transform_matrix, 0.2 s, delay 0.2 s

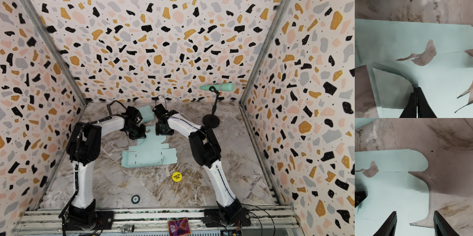R 442 -5 53, 32 18 -93, 8 -98 -16, 48. L 442 113 16, 19 -40 -90, 7 -91 42, 0. Camera -142 -67 858, 66 -3 -75, -2 -100 1
right matrix: 0.945 0.085 0.315 0.442 0.028 -0.983 0.180 -0.005 0.325 -0.161 -0.932 0.053; gripper: 0.048
left matrix: 0.980 0.070 0.187 0.442 0.141 -0.907 -0.397 0.113 0.142 0.415 -0.899 0.016; gripper: 0.000

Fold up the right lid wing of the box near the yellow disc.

right matrix: 0.943 0.094 0.321 0.443 0.042 -0.985 0.166 -0.006 0.332 -0.143 -0.933 0.034; gripper: 0.049
left matrix: 0.980 0.068 0.189 0.442 0.139 -0.909 -0.393 0.110 0.145 0.411 -0.900 0.006
